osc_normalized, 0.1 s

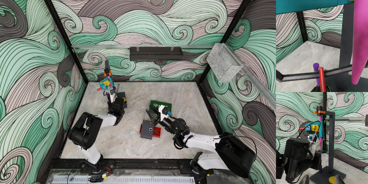R 256 -13 274, 60 76 25, 79 -62 0, 33. L 434 258 167, 86 49 -15, 49 -87 -7, 5. Camera -123 49 879, 64 1 -77, 0 -100 0

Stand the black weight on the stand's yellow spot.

[0.000, 0.000, 0.000, 0.000, 0.000, 0.000, 0.28, -0.001, -0.001, 0.002, 0.000, 0.000, 0.000, 0.99]
